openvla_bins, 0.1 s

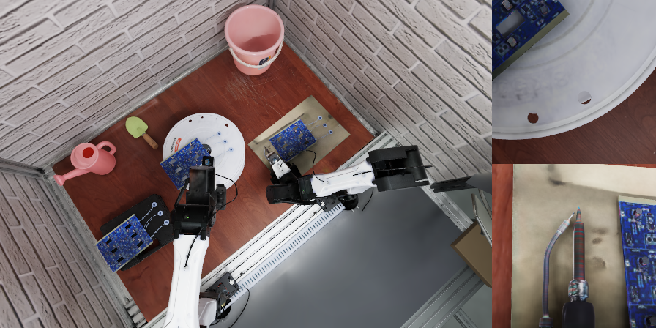R 120 7 910, -29 -51 81, 82 -57 -6, 29. L -108 83 735, 0 -13 99, 100 3 0, 40. Camera 918, 0 -22 -98

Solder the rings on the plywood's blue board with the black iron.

128 128 128 128 128 128 0 128 128 128 128 128 128 112
